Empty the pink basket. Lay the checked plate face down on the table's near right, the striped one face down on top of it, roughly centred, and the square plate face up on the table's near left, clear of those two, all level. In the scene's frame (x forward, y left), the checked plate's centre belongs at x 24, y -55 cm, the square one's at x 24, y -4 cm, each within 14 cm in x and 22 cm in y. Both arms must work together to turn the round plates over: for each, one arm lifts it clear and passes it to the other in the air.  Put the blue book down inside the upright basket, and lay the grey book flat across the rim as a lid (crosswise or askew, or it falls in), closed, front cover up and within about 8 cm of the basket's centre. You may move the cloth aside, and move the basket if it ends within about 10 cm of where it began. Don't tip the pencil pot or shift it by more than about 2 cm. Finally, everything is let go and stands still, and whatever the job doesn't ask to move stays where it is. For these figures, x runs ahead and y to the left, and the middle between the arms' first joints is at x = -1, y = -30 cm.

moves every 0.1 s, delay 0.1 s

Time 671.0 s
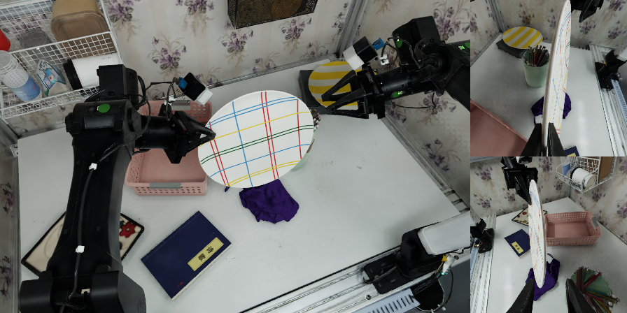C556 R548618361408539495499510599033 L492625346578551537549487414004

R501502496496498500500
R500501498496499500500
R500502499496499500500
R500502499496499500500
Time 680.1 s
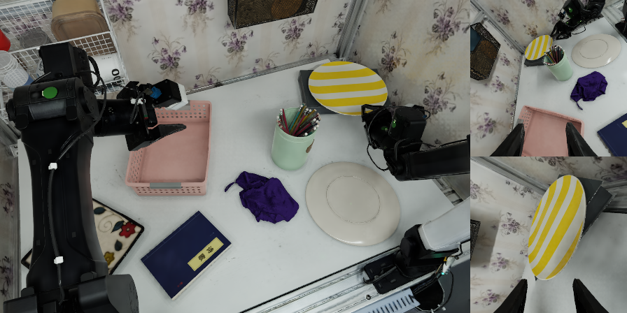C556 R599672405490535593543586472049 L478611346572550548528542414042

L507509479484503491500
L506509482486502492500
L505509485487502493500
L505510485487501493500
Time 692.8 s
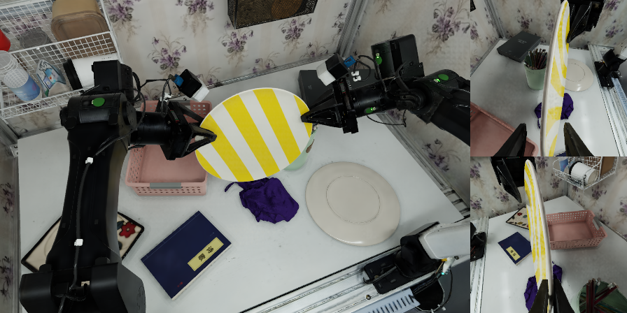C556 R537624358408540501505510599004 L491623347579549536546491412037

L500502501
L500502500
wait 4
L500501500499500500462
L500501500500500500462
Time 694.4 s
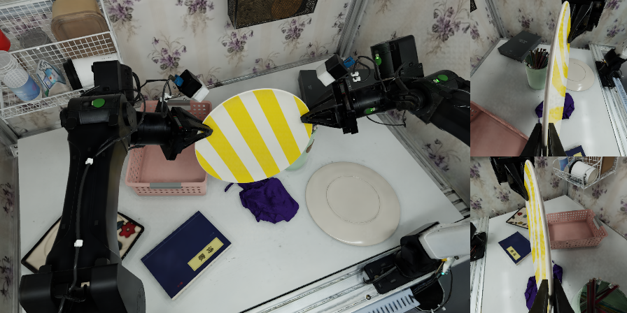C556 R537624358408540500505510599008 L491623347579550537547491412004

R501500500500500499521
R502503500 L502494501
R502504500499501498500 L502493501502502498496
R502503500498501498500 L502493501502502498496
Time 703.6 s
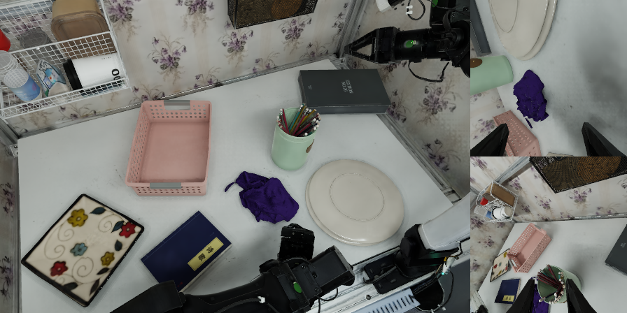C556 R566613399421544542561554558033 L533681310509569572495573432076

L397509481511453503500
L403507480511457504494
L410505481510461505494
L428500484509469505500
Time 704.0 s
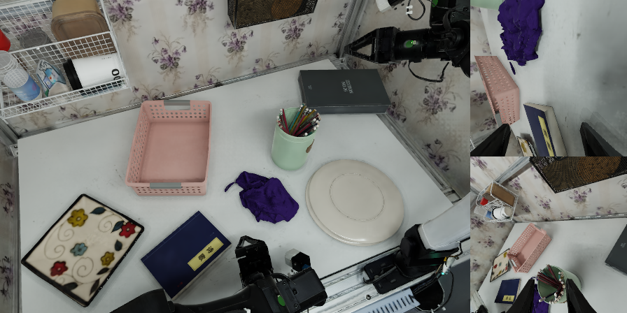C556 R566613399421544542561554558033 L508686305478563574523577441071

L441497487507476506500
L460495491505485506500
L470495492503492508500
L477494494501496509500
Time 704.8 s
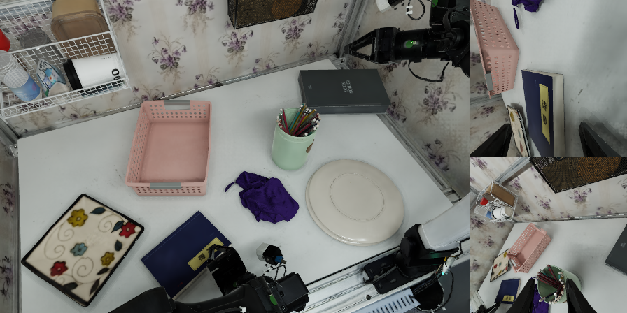C556 R566613399421544542561554558033 L495686303461559571539580455070

L487496496499500507500
L491497496499500505500
L495498497499500503500
L498499499
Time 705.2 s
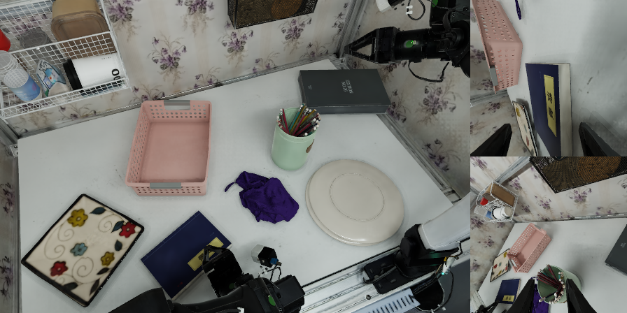C556 R566613399421544542561554558033 L491685302457556571534583455070

hold
L502500500
L502500500
L502501500
L502500501
L502500501
L502500501
L502501500
L502500500
L501504502
L499509504500499500500
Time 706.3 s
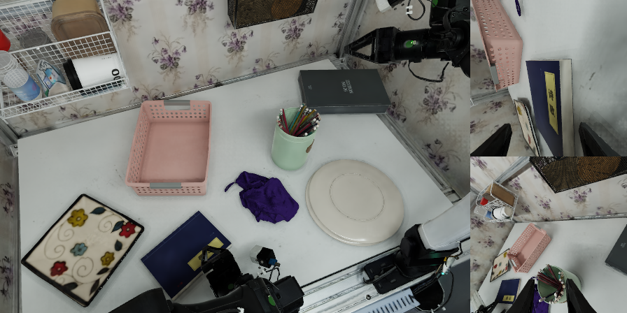C556 R566613399421544542561554558033 L490685301456556570533583455070

L497512505500498500500
L494516505499497501500
L490513506
L488509509
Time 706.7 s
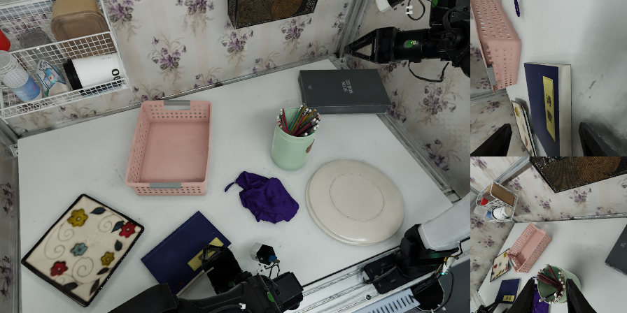C556 R566613399421544542561554558033 L490687303456556570535583456070

L486506510
L487504512
L493502508
L498501505
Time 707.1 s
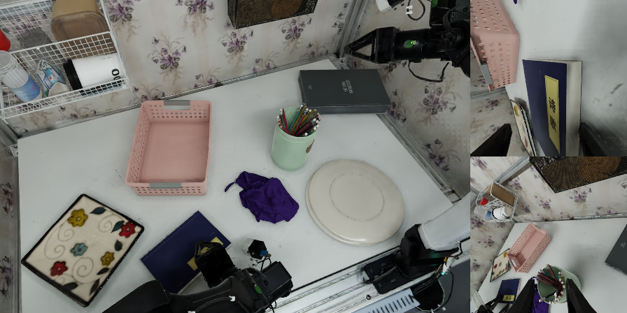C556 R566613399421544542561554558033 L486689306454556568536583456070

L500502502
L499502501
L498502500
L497502499
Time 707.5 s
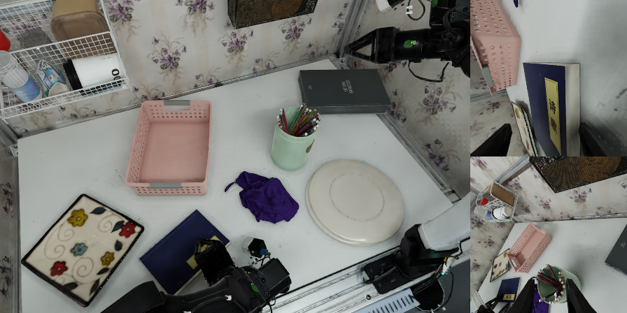C556 R566613399421544542561554558033 L486689307455556569534583455070

L498502499
L498502499
hold
hold
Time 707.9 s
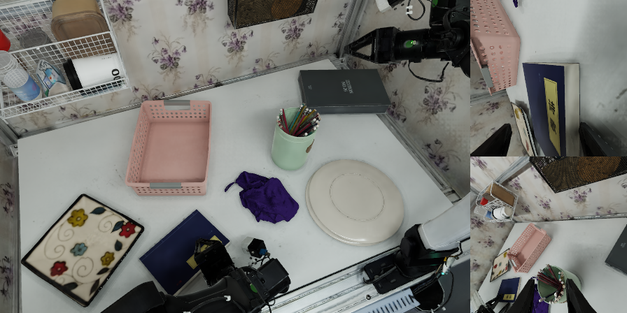C556 R566613399421544542561554558033 L486689307455556569535583456070

hold
hold
L499500500500500500495
L500500500500500500495
L500500500500500500494
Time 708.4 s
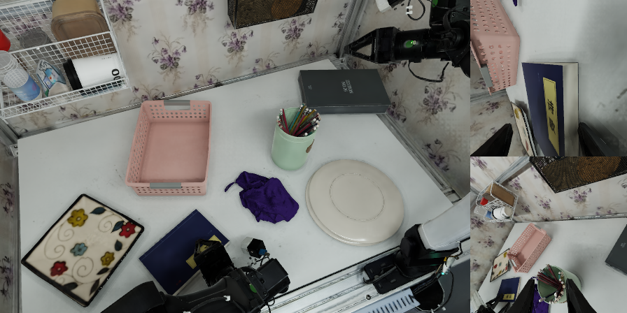C556 R566613399421544542561554558033 L486689307455556569535583456067

L501500500500500500494
L501500500500500500494
L501500500500500500494
L501500500500500500494
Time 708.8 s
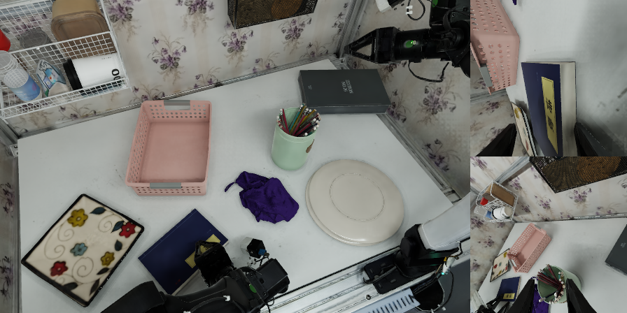C556 R566613399421544542561554558033 L485689307455556569535583455058

L501500500500500500494
L501500500500500500494
L501500500500500500494
L501500500500500500494
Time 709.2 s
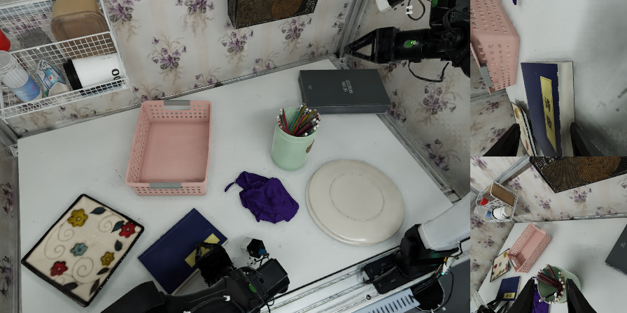C556 R566613399421544542561554558033 L485689307455556569535583455050

L501500500500500500494
L500500500500500500494
L500500501500500500494
L501500501500500500494
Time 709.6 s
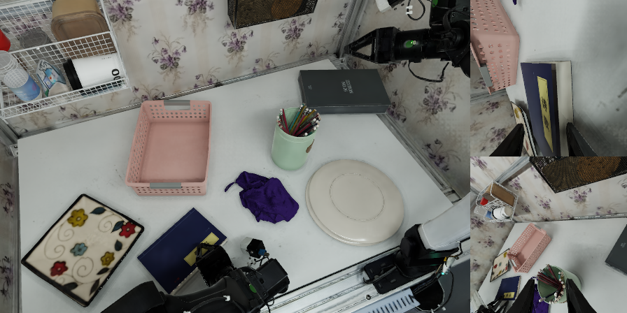C556 R566613399421544542561554558033 L485689307454556569535583456041

L501500500500500500494
L501499501500500500494
L501499501500500500494
L501499501500500500494
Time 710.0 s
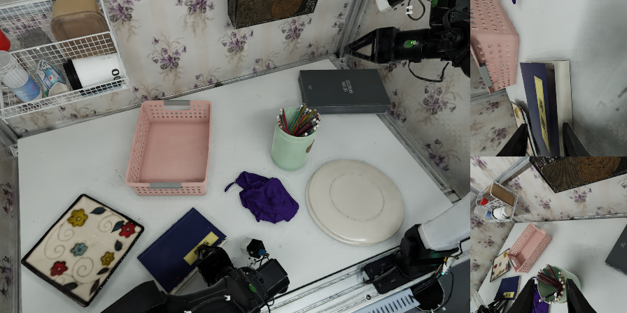C556 R566613399421544542561554558033 L485689307454556569534583455033

hold
hold
hold
hold
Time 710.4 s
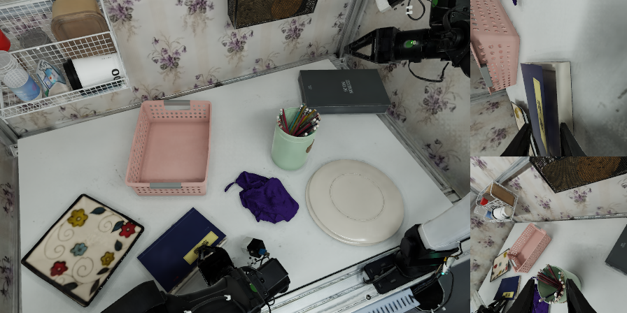C556 R566613399421544542561554558033 L486689307454556569534583455028

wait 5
L500500500500500500537
L500500500500500500537
L500500500500500500520
hold
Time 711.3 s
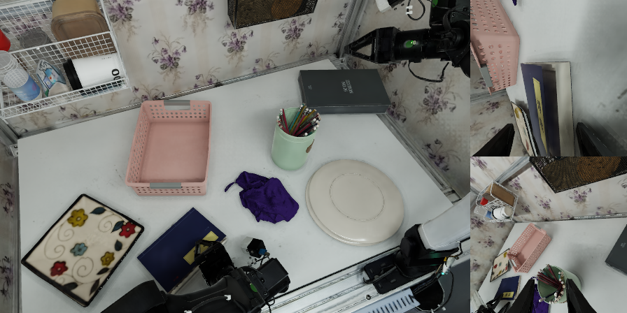C556 R566613399421544542561554558033 L486689307454556569534583455064

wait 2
L496500503
L493500507
L490500510
L488500511
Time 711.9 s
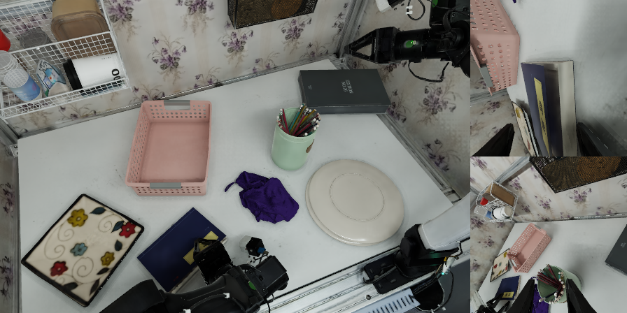C556 R566613399421544542561554558033 L484689308453556568534583455064

L491501507501502499486
L494501505500502499486
L498501503500502499477
L498501503500501498484
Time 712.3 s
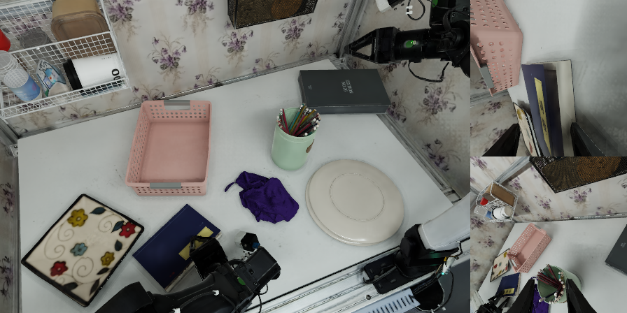C556 R566613399421544542561554558033 L482689310453556568533583455048

L495500504501501498491
L492499506
L490498507
L491497509
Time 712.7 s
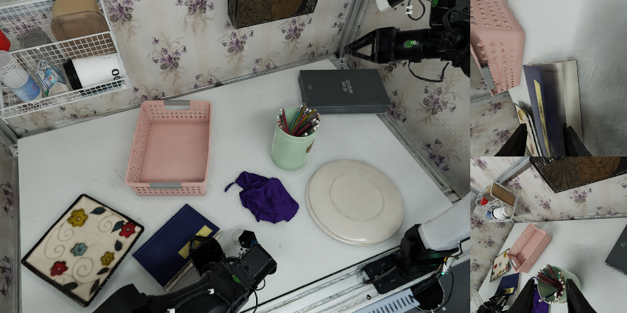C556 R566613399421544542561554558033 L480689312453556569533583455036

L494494508502504494500
L495491507503507489500
L498486506506512483491
L502483506507516479491
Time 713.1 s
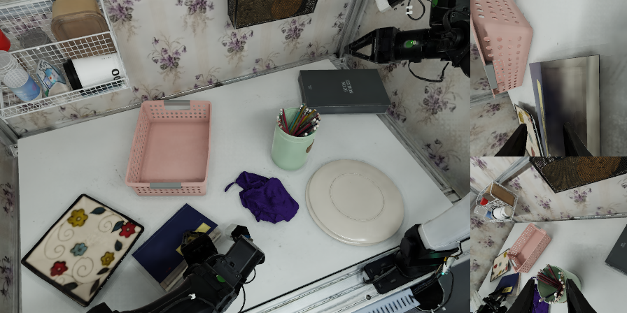C556 R566613399421544542561554558033 L476686314457557570537582456034

L507484507507518479489
L511486507507519480494
L513491506505517484500
L513495504504515488500
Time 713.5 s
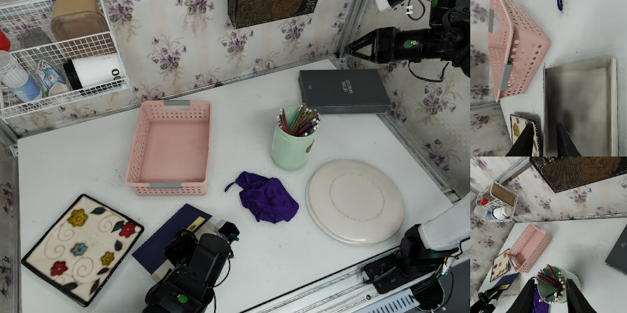C556 R566613399421544542561554558033 L474680315476558578549577458022

L513497504503512492500
L511499503503509495500
L509499503503506496500
L507498503503504496500
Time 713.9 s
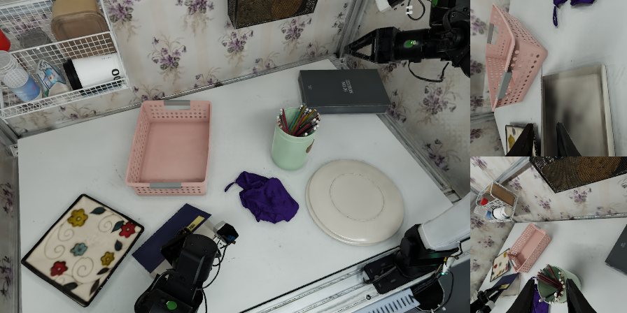C556 R566613399421544542561554558033 L476680315486559580549574454022

L506497503503503496500
L505497503504502497500
L504497503504502497500
L502498502503501498500
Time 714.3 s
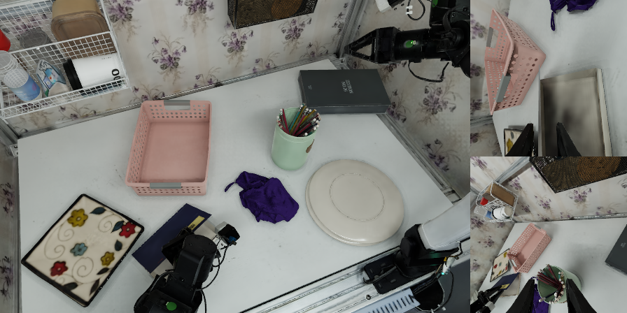C556 R566613399421544542561554558033 L477680315489558581550573454022

L502497502
L501498501
hold
hold
